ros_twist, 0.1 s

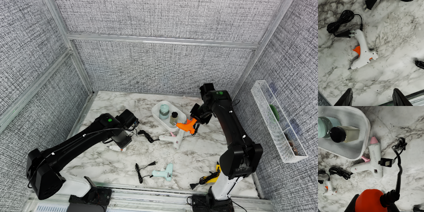R 361 -207 228, 20 23 -95, -45 -84 -30, 28. L 239 170 173, 26 6 -96, -61 -76 -21, 53. Camera -111 -30 879, 65 2 -76, 6 -100 2

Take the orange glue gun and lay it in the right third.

right_twist: {linear: {x: 0.015, y: -0.105, z: -0.010}, angular: {x: -0.01, y: 0.13, z: -0.31}}
right_gripper: {position: 0.000}
left_twist: {linear: {x: 0.033, y: 0.004, z: -0.028}, angular: {x: -0.04, y: 0.07, z: 0.08}}
left_gripper: {position: 0.054}
